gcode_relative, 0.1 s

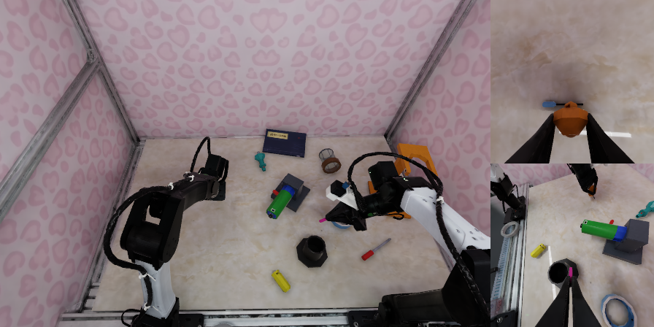R 256 -168 167, 7 75 -66, 96 -23 -15, 4. L 430 207 45, 48 8 -87, -1 -100 -9, 43. Camera -108 85 871, 63 -1 -78, -1 -100 0

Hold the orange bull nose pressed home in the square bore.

T1 G91 G1 X0.0 Y0.0 Z0.0 A0.0 B0.0 C0.0 S0.0
T2 G91 G1 X-15.6 Y4.8 Z1.9 A1.1 B-1.2 C-2.2 S0.0
